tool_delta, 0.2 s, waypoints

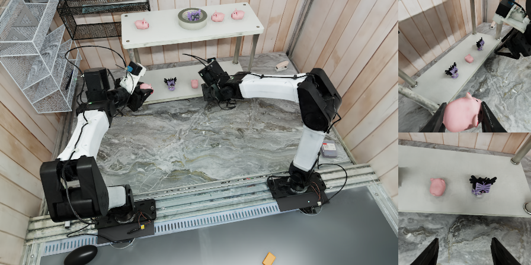R 64 683 701, -9 66 75, 97 -11 21, 61. L -181 586 602, 56 37 74, 75 15 -64, 39. Camera 831, 0 81 58, 100 0 0

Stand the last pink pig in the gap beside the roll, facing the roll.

R495512490505497495501 L572478492521495484476
